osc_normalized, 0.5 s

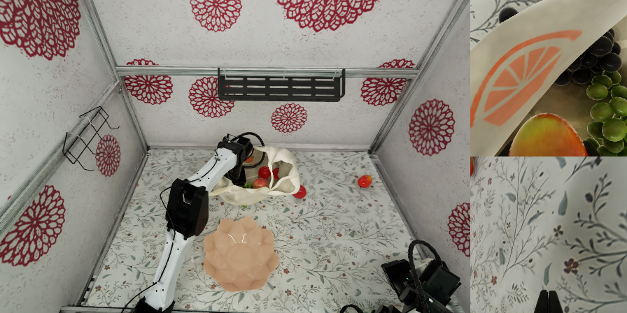R 173 -394 59, 68 -18 -71, -71 -42 -57, 0. L 466 123 74, 19 11 -98, 17 -98 -8, 50. Camera -96 73 818, 70 3 -71, 4 -100 -1

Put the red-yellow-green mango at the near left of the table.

[0.000, 0.000, 0.000, 0.000, 0.000, 0.000, 0.99, -0.002, 0.001, -0.001, 0.014, 0.012, 0.002, 0.81]
